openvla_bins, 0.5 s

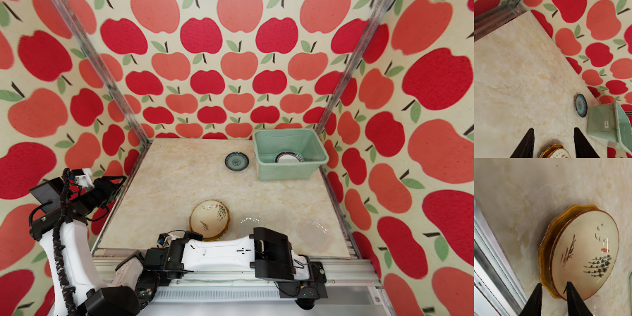R -169 325 639, -6 13 99, 29 -95 15, 26. L -440 91 607, 14 -35 93, 60 -72 -36, 40. Camera 793, 0 -63 -77

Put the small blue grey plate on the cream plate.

141 90 144 137 133 122 72 128 128 128 128 128 128 110
